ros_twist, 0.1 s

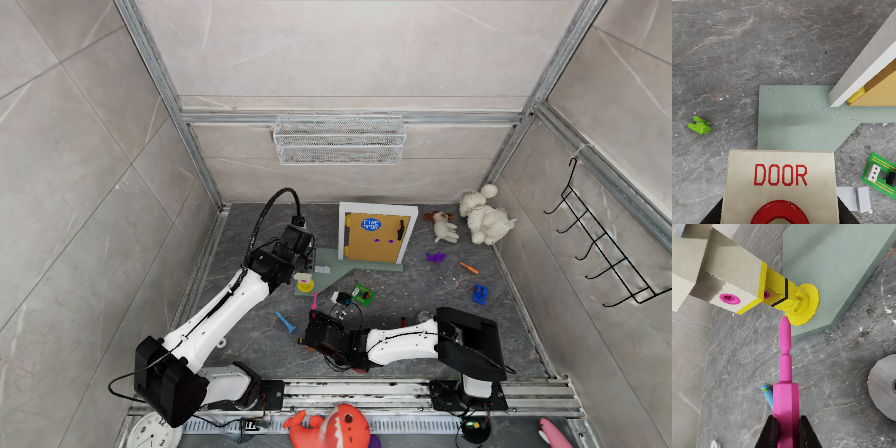R 198 125 95, 74 45 -50, -5 -70 -71, 14. L 324 162 226, 66 -8 -75, -11 -99 1, 50. Camera -120 63 901, 64 0 -77, 0 -100 0

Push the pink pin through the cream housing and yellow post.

right_twist: {linear: {x: 0.000, y: 0.000, z: 0.000}, angular: {x: 0.00, y: 0.00, z: 0.00}}
right_gripper: {position: 0.000}
left_twist: {linear: {x: 0.001, y: 0.003, z: -0.004}, angular: {x: 0.00, y: 0.00, z: 0.00}}
left_gripper: {position: 0.007}
